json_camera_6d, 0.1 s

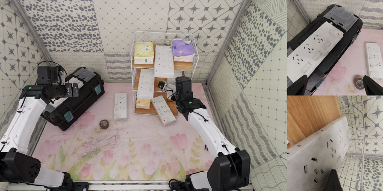R 192 -46 815, 14 -39 91, 33 -85 -42, 0. L -392 -28 792, -9 -8 99, 99 -9 8, 92. Camera 890, 0 -63 -77
{"right": {"position": [0.192, -0.046, 0.815], "rotation": [-0.933, -0.358, -0.014, 0.331, -0.847, -0.415], "gripper": 0.000}, "left": {"position": [-0.392, -0.028, 0.792], "rotation": [-0.079, -0.993, -0.083, 0.993, -0.086, 0.081], "gripper": 0.092}}

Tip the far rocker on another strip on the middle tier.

{"right": {"position": [0.193, -0.055, 0.796], "rotation": [-0.937, -0.348, -0.008, 0.317, -0.843, -0.434], "gripper": 0.000}, "left": {"position": [-0.392, -0.029, 0.791], "rotation": [-0.079, -0.993, -0.085, 0.993, -0.086, 0.081], "gripper": 0.093}}
